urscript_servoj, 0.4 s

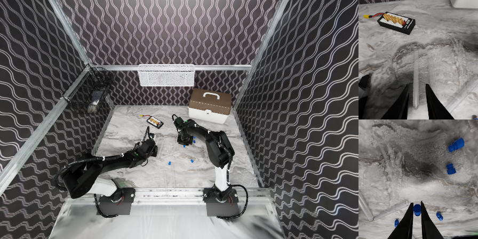R joints 34 111 83 -58 1 45, 313 -97 57, 6 1 -100, -19 -98 -2, 14. L joints -42 82 31 5 -20 -21, 293 118 58, 70 -17 -69, -22 -97 2, 30. Camera -135 -57 891, 63 0 -78, 0 -100 0
servoj([0.5920, 1.9439, 1.4523, -1.0180, 0.0247, 0.7810]) # right
rq_move(217) # right
servoj([-0.7354, 1.4267, 0.5400, 0.0797, -0.3490, -0.3668]) # left
rq_move(171) # left

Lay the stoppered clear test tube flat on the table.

servoj([0.5950, 1.9596, 1.4738, -1.0302, 0.0335, 0.8021]) # right
rq_move(255) # right
servoj([-0.7301, 1.4343, 0.5386, 0.0857, -0.3460, -0.3561]) # left
